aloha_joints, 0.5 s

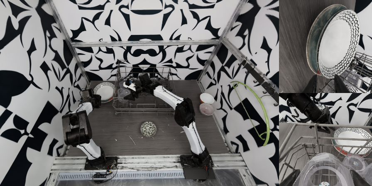R joints 38 134 123 -27 -47 -33, 415 156 208, 0 91 -42, 100 2 5, 72. L joints 17 97 58 -5 14 -75, 441 380 104, 71 -6 -70, 70 -8 71, 25. Camera -129 63 888, 63 -1 -78, -2 -100 0
[0.289, 1.697, 1.007, -0.084, 0.241, -1.309, 0.29, 0.655, 2.346, 2.143, -0.463, -0.819, -0.570, 0.83]

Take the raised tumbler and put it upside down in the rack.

[0.293, 1.708, 1.013, -0.103, 0.231, -1.308, 0.28, 0.675, 2.384, 2.097, -0.366, -0.833, -0.577, 0.37]
